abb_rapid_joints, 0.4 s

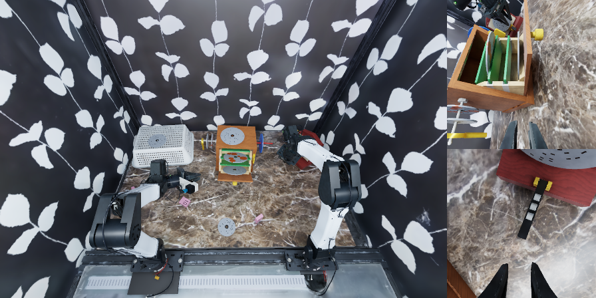R joints 6 111 86 -44 10 47, 443 -283 94, 35 -13 -93, -66 -74 -15, 27. L joints 1 86 35 9 59 98, 319 165 126, 39 -86 -33, -59 4 -81, 13. Camera -122 56 856, 64 -1 -77, -1 -100 1
T_ROB_R: MoveAbsJ [6.0,111.2,85.9,-44.0,10.0,46.9], vmax, fine, tool0;
T_ROB_R: g_MoveTo 26.6;
T_ROB_L: MoveAbsJ [1.2,85.9,35.3,9.2,59.5,98.3], vmax, fine, tool0;
T_ROB_L: g_MoveTo 13.3;

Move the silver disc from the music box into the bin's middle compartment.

T_ROB_R: MoveAbsJ [-6.6,100.2,81.0,-36.2,-5.0,1.5], vmax, fine, tool0;
T_ROB_R: g_MoveTo 26.2;
T_ROB_L: g_MoveTo 12.6;
